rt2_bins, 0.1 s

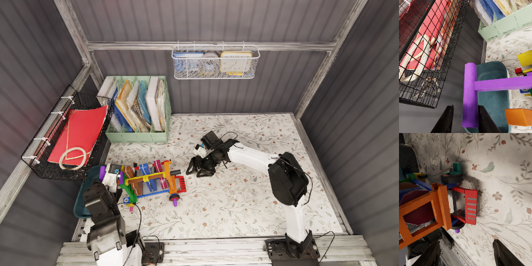R 296 85 94, -16 68 -72, 12 -71 -69, 60. L 191 420 246, 75 54 -37, 17 -71 -68, 27. Camera -107 67 894, 63 -1 -78, -2 -100 0

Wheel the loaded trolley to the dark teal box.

0 128 128 129 128 128 128 83 126 127 129 128 128 131 179
